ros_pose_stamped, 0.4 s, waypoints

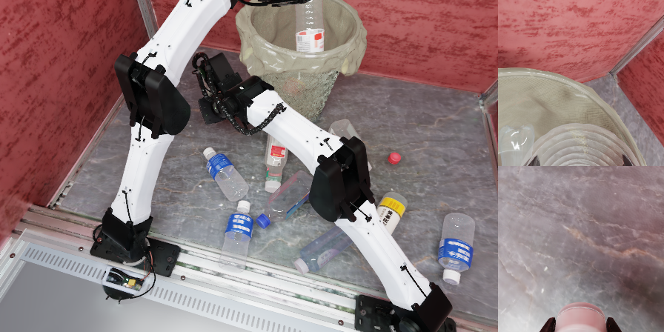R 387 232 97, 45 49 -75, 67 -74 -9, 30. L 554 38 348, 61 -69 -39, -52 -72 46, 51. Camera -120 2 701, 51 13 -85, 25 -97 0
right_pose: {position: {x: 0.3868, y: 0.2320, z: 0.0970}, orientation: {x: -0.878, y: -0.322, z: -0.314, w: 0.164}}
right_gripper: {position: 0.0303}
left_pose: {position: {x: 0.5540, y: 0.0382, z: 0.3480}, orientation: {x: 0.822, y: -0.136, z: 0.428, w: 0.351}}
left_gripper: {position: 0.0507}

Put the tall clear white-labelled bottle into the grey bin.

right_pose: {position: {x: 0.3845, y: 0.2280, z: 0.0319}, orientation: {x: -0.896, y: -0.325, z: -0.259, w: 0.157}}
right_gripper: {position: 0.0162}
left_pose: {position: {x: 0.5707, y: 0.0122, z: 0.2813}, orientation: {x: 0.840, y: -0.195, z: 0.429, w: 0.269}}
left_gripper: {position: 0.0318}
